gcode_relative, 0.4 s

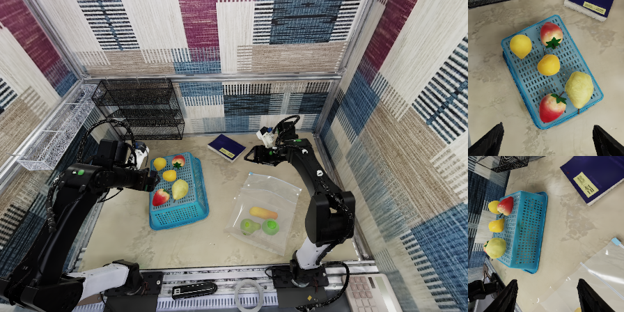R 394 -155 219, 32 71 -63, 29 -70 -65, 60. L 284 235 278, 50 -13 -85, -26 -97 0, 90. Camera -110 -75 883, 62 -1 -79, -4 -100 -2

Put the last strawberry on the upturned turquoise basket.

M2
